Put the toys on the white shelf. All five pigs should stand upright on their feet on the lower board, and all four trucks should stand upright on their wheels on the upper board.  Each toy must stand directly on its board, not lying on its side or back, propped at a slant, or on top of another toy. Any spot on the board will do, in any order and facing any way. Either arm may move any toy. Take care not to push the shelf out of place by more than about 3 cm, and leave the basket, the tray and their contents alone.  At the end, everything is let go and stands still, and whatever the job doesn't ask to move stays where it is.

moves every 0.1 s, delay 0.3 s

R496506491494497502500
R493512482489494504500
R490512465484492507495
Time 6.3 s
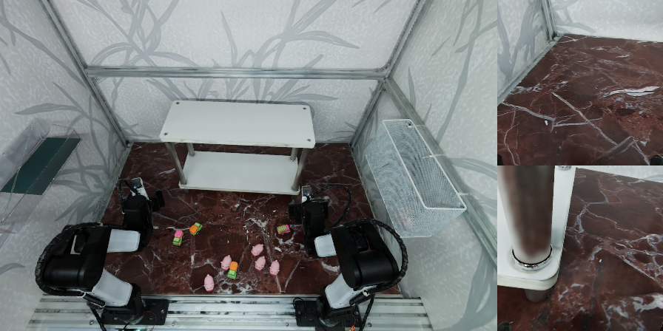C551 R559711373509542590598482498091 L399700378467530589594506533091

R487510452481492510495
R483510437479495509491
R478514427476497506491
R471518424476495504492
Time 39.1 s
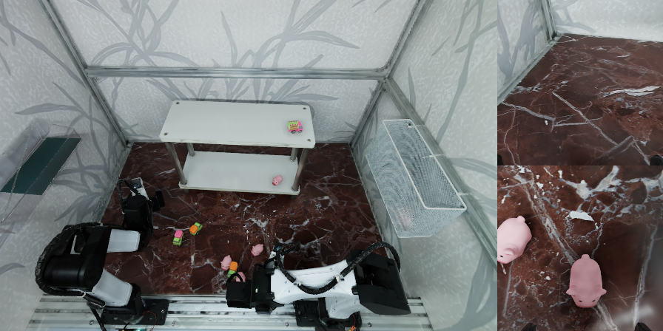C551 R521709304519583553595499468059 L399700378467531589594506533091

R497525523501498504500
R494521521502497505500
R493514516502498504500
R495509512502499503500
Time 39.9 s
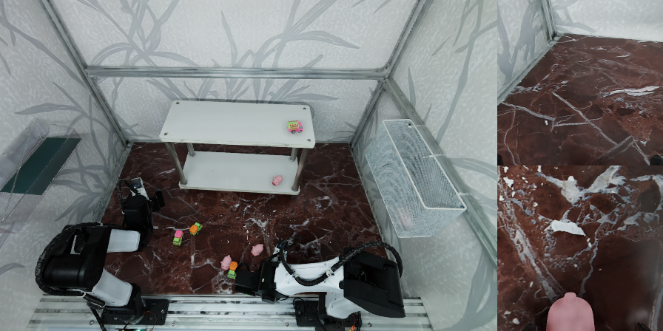C551 R526721310520584551595496468058 L399700378467531589594506533091

R494498506503500502491
R494498506503500503491
R495498506502500502491
R497498505502500502491
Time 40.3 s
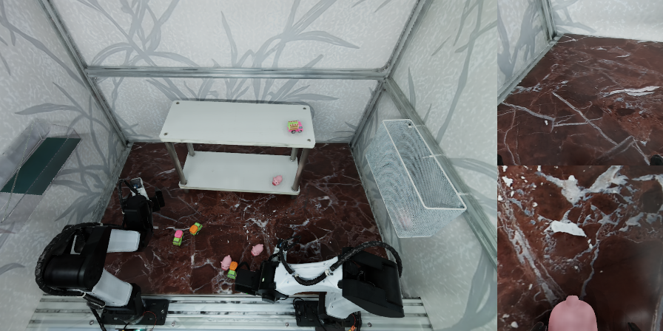C551 R526721310520584551595496469048 L399700378467531589594506533091

R498498504502499501491
R499498502501499500491
R499499501501500500491
R500499500500500500491
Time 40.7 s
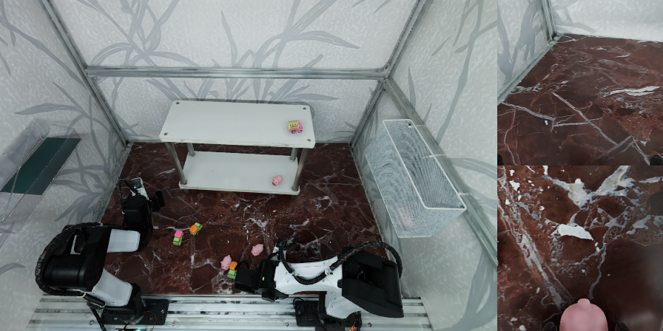C551 R525721311519583552595498468035 L399700378467531589594506533091

R500499500500500500491
R500499499500500500495
R500499499500500500495
R504493500499498497495
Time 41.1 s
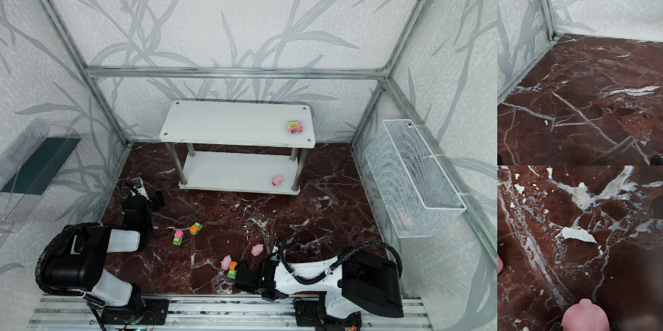C551 R525721312518583553595499469026 L399700378467531589594506533091

R508487500498495493506
R501475514498493494500
R493465528498493497500
R484461550499495501500
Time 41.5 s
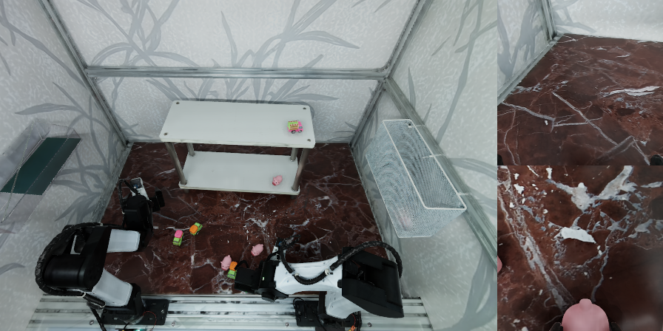C551 R525721312519583553595498469026 L399700378467531589594506533091

R481463564499494502500
R480470569498495500500
R477477569497495499500
R470481568496495500500
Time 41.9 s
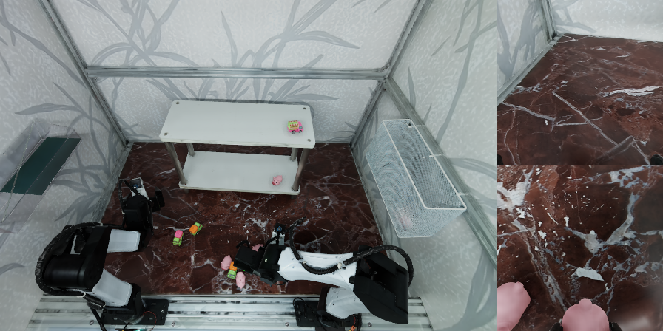C551 R525711323520583553595496470026 L399700378467531589594506533091

R468480568496495502500
R467482572497495504500
R469487574498495504500
R475497570498495504500
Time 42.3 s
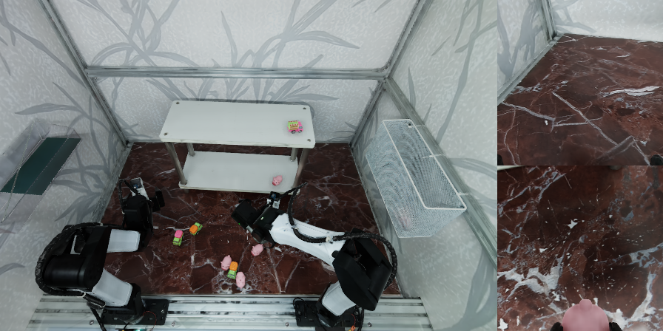C551 R521702347524582551594493468026 L399700378467531589594506533091

R479505565498494503500
R484506555497494503500
R486504551498493504500
R487498543500493505500
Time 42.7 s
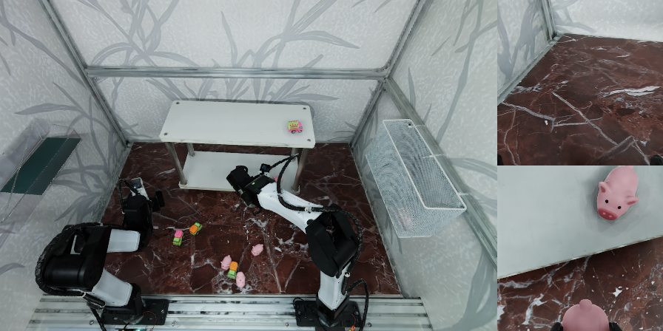C551 R515699372523583551594494468026 L399700378467531589594506533091

R489495536502493506500
R489500528503495506500
R488506524503496507500
R489512517502498506500
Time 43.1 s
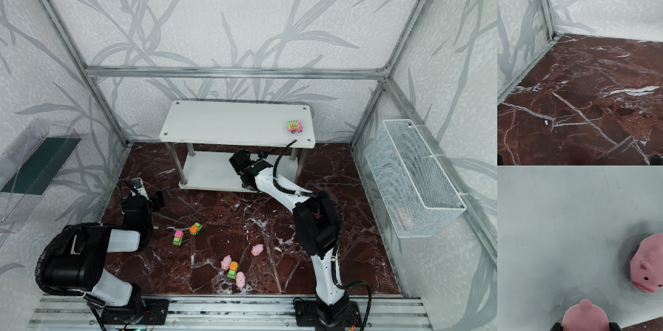C551 R514700387522583551595493470026 L399700378467531589594506533091

R491514511501499506500
R490509508501499506500
R490505507501498506500
R491505506501498506500
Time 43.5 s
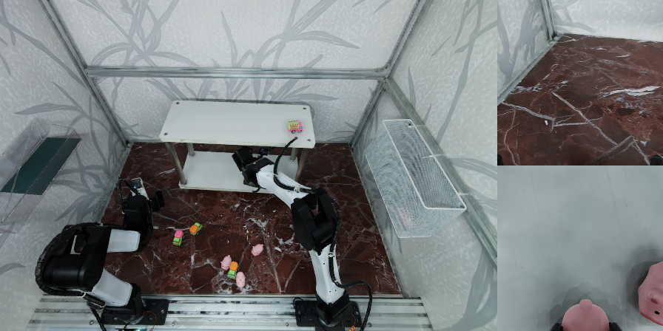C551 R515703391521583551596493471026 L399700378467531589594506533091

R491505506501498505500
R491505505501498505500
R490505505500498505500
R492505504500499505500
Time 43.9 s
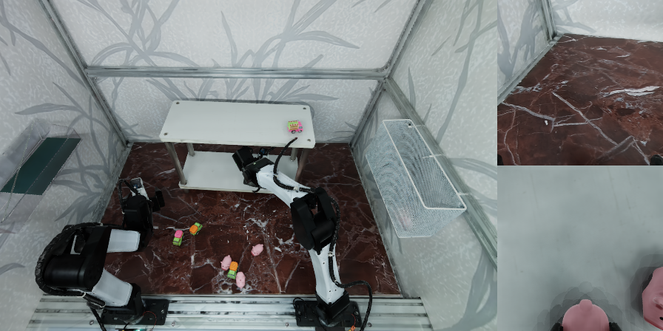C551 R515703392521583552596494471026 L399700378467531589594506533091

R494504503500499503500
R497502502
R498500501
hold
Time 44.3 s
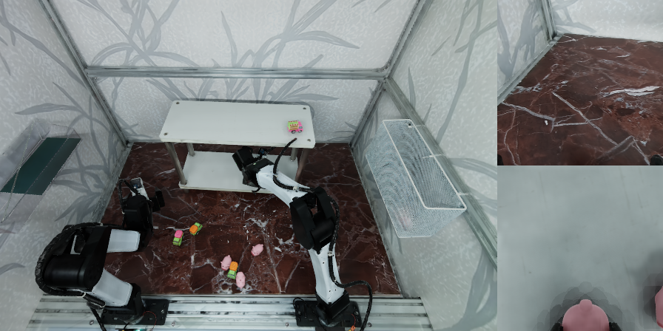C551 R513704393518584552596497472026 L399700378467531589594506533091

hold
hold
R501500500500500500528 L512507495495507499495
R501500500500500500528 L524515490490515499495
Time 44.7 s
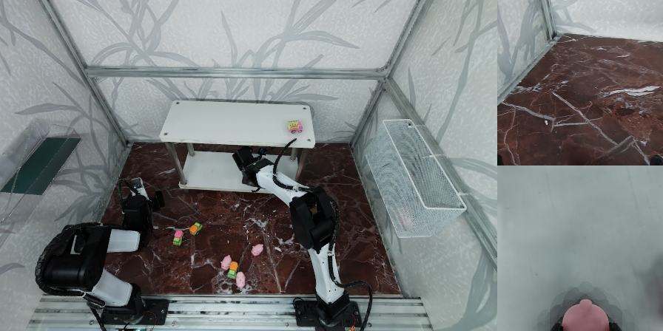C551 R513704393516584552596499473026 L399700378467531589594506533091

R501497492500502499516 L543520476485529498494
R501494485500503499500 L560523464481542497500
R495482477504501500500 L571522451479552496495
R490468472509499500500 L576521443479558496500
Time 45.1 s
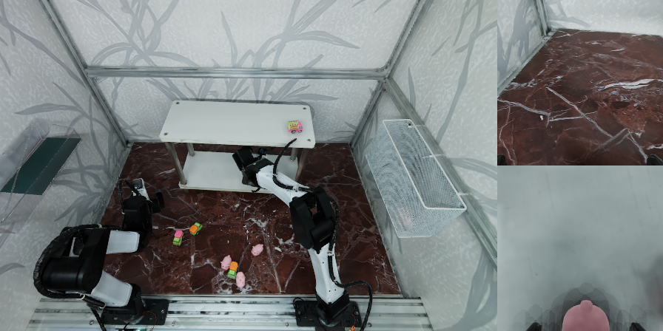C551 R513705393516584552596499473053 L401702376473534590596506527086

R494458462516491500500 L575521436479560498500
R500452459522486501500 L572522432480561500500
R520458452523480501500 L569520431482561502495
R530463453523476501500 L566513433485561503495
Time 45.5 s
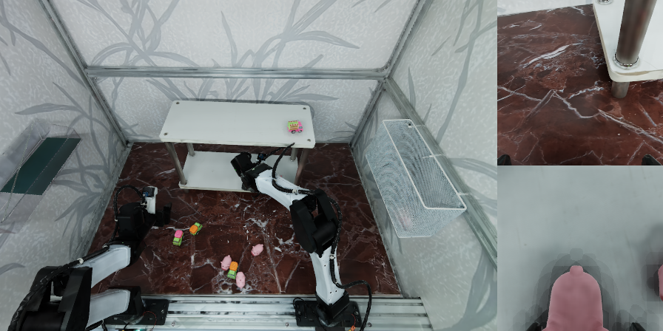C551 R512706386517584552597496474053 L419702365515546587598505480081

R545475452516474501500 L563503437489561504500
R552483453509473501500 L561499438492561505500
R560485463504476502500 L558502437492561507500
R562487467500478502500 L553504436492560509500
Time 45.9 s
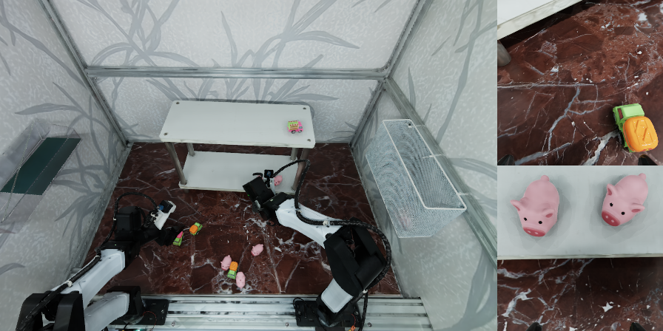C551 R522701365507576564600496494053 L437707348554560559573502431076

R561486477500481502500 L549503440493558510500
R560488480500483502500 L545500443495556510500
R552491485500487501500 L539500453497547508500
R543493489501489502500 L534501462498539506500
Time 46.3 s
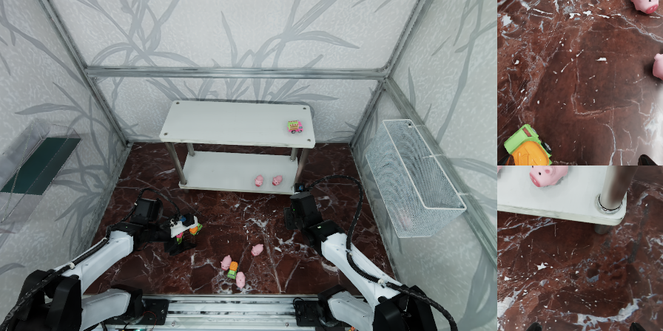C551 R543697353497574568600498506053 L453707335570568522528502404076

R528492493502494501500 L524503473497524504500
R521489497504499501500 L517505481496513503500
R508488500504499501500 L507503487495505502500
R500488502504497501500 L502501491495502501500
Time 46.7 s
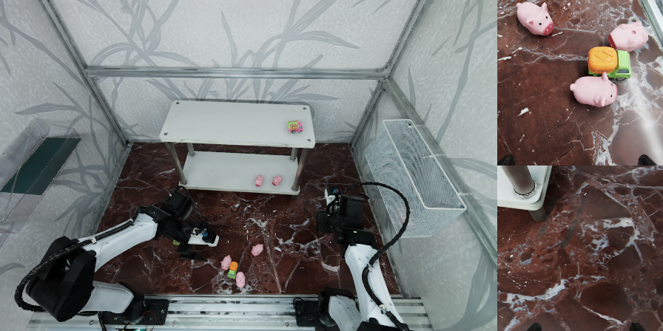C551 R571695348497574567600499505053 L470707322564575483472503404076

R496488502503497501500 L499500494495501501500
R495488502503497501500 L499499494496501501500
R495488502503497501500 L499499494496501501500
R496488503504497501500 L499499494496501501500
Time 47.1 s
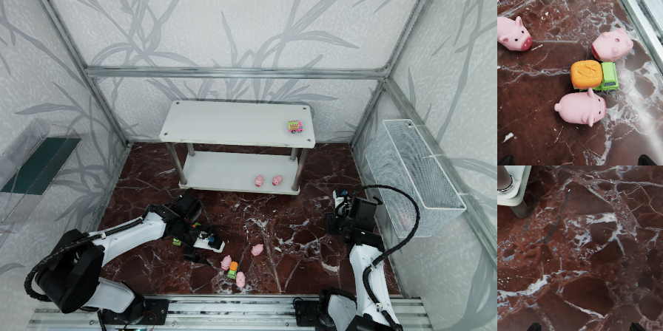C551 R575695347498574567600499504053 L473708319562576478464502407076

R496488503504498501500 L499499495496501501500
R498489503503499501500 L499500495497501500500
R499493502 L499500495
R500497501 L500499496
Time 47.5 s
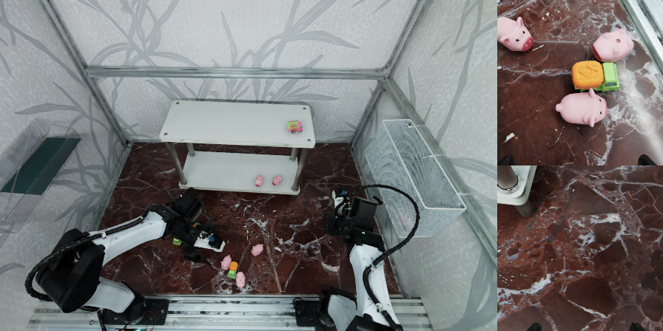C551 R574694347496574567600500506053 L473708320561576478464501407076

L501499497
L501499497
L501499498
L501499498
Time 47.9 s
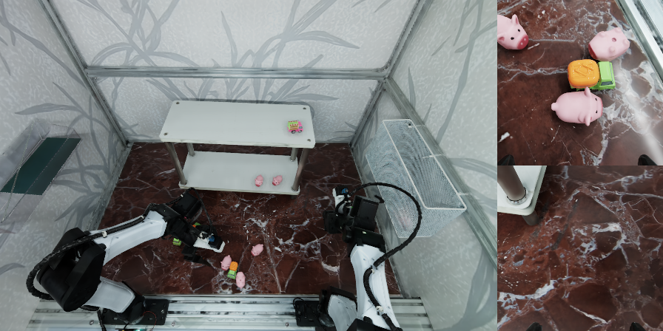C551 R574692348495572569600500507053 L473708319560576476464500407076

hold
hold
hold
L506504503501499500500
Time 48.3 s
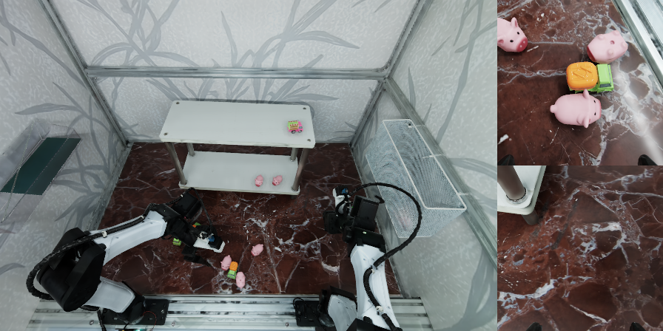C551 R574692348495572569600500507053 L473708319561575476464499407076

L513507506502499499500
L522517504
L527528501
L524531497
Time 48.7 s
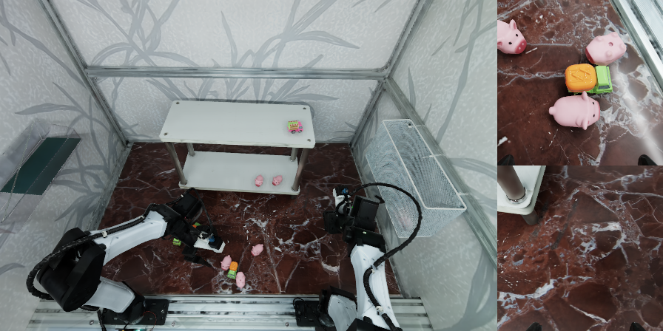C551 R574692348495572569600500507053 L474708318561575475463500407076

L520530498500497501500
L513522502501497501500
L508517503502497502500
L502512504502497503495
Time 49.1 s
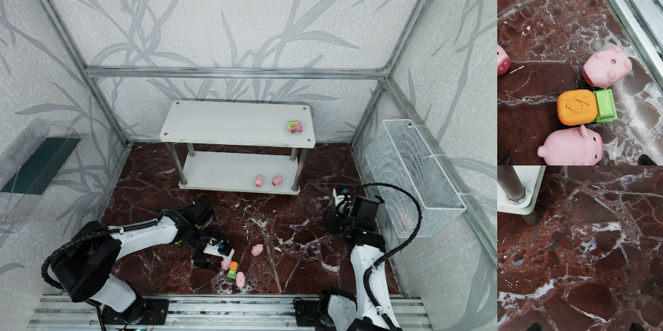C551 R574692348495572569600500507053 L481715315561574472460498408076

L500509504502497503495
L499508506502497503491
L498508506502497503491
L497508505501497503491
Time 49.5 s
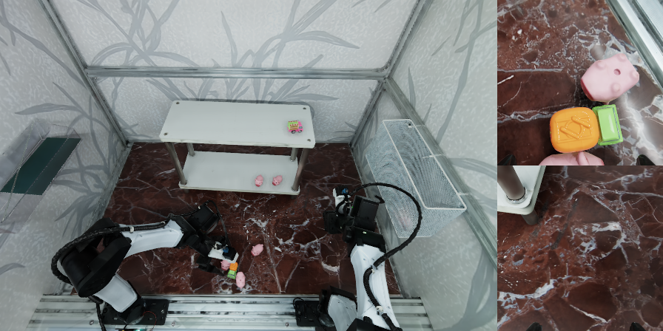C551 R574692348495572569600500507053 L484718313562573471460498408073

L497508505501497504491
L497507504501498503491
L498505503501498502491
L499502502501499501491
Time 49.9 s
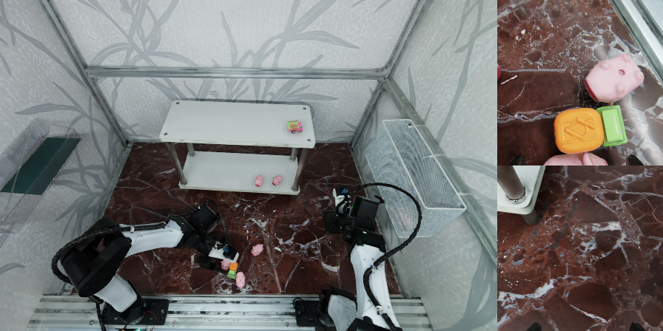C551 R574692348495572569600500507053 L484718314562574472461498408060

L499501501500500500491
L500500501500500500491
L500500500500500500491
L500499500500500500491
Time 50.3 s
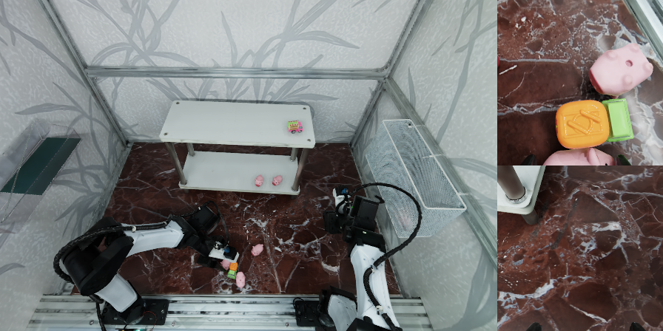C551 R574692348495572569600500507053 L483720315560575474462498407048

L500499500500500500495
L500500500500500500495
L497495502498496502495
L494489503496492505506
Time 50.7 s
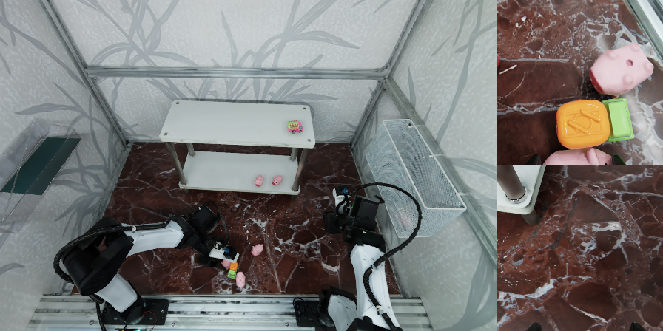C551 R574692348495572569600500507053 L483720315560575474462498407042

L488479523497477504500
L484468544500464502500
L477462564503448500500
L470463571502439500500
